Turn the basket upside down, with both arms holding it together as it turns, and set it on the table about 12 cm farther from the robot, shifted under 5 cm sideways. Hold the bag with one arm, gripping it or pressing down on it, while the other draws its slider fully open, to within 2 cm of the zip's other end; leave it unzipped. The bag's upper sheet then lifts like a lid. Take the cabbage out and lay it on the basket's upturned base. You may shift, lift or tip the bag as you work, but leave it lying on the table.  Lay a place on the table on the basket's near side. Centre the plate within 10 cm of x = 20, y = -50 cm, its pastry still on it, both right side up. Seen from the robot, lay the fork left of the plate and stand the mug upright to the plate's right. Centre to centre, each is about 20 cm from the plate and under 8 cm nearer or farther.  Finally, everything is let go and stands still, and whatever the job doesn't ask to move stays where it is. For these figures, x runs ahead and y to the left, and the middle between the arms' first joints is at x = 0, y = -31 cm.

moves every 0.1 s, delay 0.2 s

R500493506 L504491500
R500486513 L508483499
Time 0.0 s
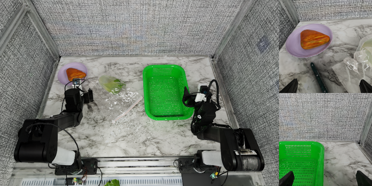C559 R578681369497504600600499503092 L419699375483543589598512513092

R498472527499501502500 L517460498
R496459537499502504500 L525437500
R490470537494507513500 L529433499500501495500
R484491530488511521500 L529445495495503490500
R481513524481515528493 L529476489487507483491
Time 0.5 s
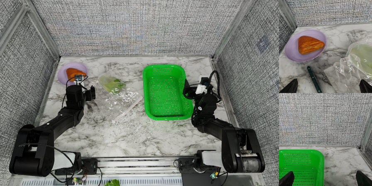C559 R577671378498502600600500502092 L426686375486541590599512510092

R484524523478518531493 L533498486481512478491
R487526523477520533492 L540507485480517473490
R487523521478521533500 L544504485481519469494
R487522520479522533495 L547498487483520467491
R485522518479522533500 L547495488483521466494
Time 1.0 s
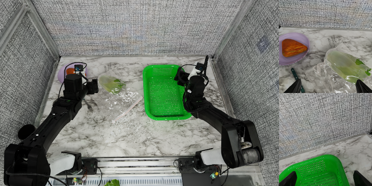C559 R566669390506521598594531487082 L438674373506551586600491498080

R484524517478522533495 L548495488483521465491
R483525516478521533500 L549493488483522465493
R482524514478521533494 L550491487484522465490
R481525513478520532500 L550487488485522465494
R478525512478520532495 L553490491484522466492
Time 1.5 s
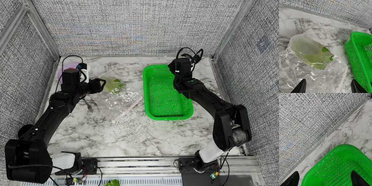C559 R558672400512544589572557462076 L452675370542556571588455483067

R476525511477518533500 L556492495483522467495
R474525510477518533495 L562499502482521469500
R473525509477517533500 L568504504480522471500
R478528507479515528500 L574511508478522474500
R482533504481513524500 L575515512477522475500
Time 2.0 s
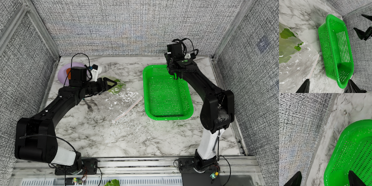C559 R548675412506567574530569434067 L472679368578546541557419483056

R489537500484509515500 L568518511480519479500
R495537500488506509500 L560520509483516482500
R500529500492504504500 L542516505490510487500
R502520502496502502500 L529513504496506490500
R503513501497502501500 L517505503500504493500
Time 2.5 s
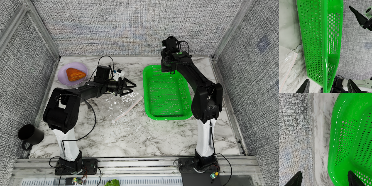C559 R541684415497579561507561421066 L498694372594534510534406501056

R503510501 L511502503502503495500
R503510501 L508500501502502496500
R503510501 L507499500501502497500
R503510501 L506500498501503498500
R504510501 L504502497500503498500
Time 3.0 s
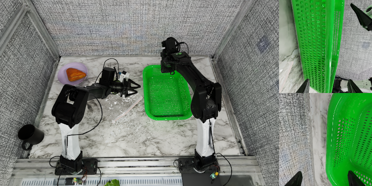C559 R541686415496580560505560420066 L504697374595529508529404501056

R503508501 L503503497499503499500
R502504500 L504502497499503499500
L503502498
R500497499 L503500499
R500497499 L502498500
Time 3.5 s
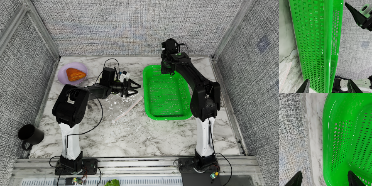C559 R542689416497581558505559419066 L504698374596528507528404501056

R500498500 L501497501
hold
hold
hold
hold
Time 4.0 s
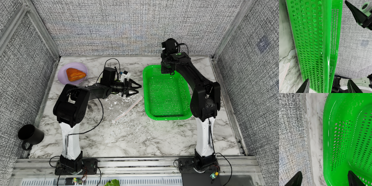C559 R542689416497581558505559419066 L505697374596527505527404501056

hold
hold
hold
R500503501 L502502501
R500507502499500500500 L505504502
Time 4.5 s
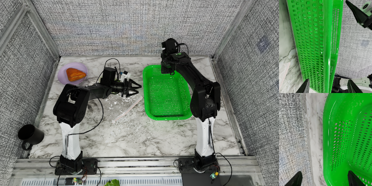C559 R542689416497581558505558419066 L505697373596527505527404501056

R500514505498500500500 L510506503
R499521507496500500500 L514509505
R500527508495500500500 L516507506
R500529507494500500500 L516505507501497500500
R501528506494500500500 L515503508501496500500
R500526506494500500500 L514501509501496500500
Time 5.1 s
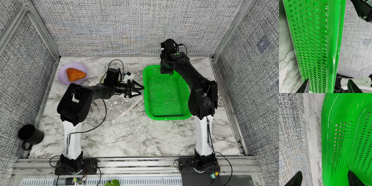C559 R541694418497583556505556418066 L510700373596527502527404501056

R500525505494500500500 L511501509501496500500
R500526505494500500500 L508501509501496500500
R501522502495500500500 L504501508501496500500
R501519501495500500500 L501501508501496500500
R501512499496500500500 L500501508501496500500
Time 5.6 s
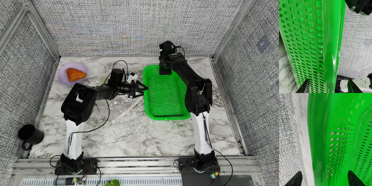C559 R541702421497586552505552415066 L515701373596527502527404500056

R501507499 L500501508501496500500
R501506498 L499501507500496500500
R501506498 L499502507500496500500
R501506498 L499501506500497500500
R501506499 L499502504
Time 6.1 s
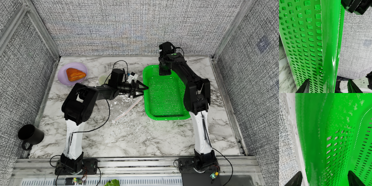C559 R541705422497587550505550413066 L515700374596527503527404500056

R501506499 L499501502
R501506499
R501504499
hold
hold
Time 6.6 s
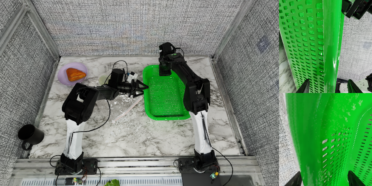C559 R541706421497587548505548413066 L515701375596527505527404501056

hold
R500500499500500499460 L500501499500500501460
R500500500500500500460 L500501499500500501460
R500500500500500500460 L500501499500500501463
R500501499500499499462 L499500499500500500484
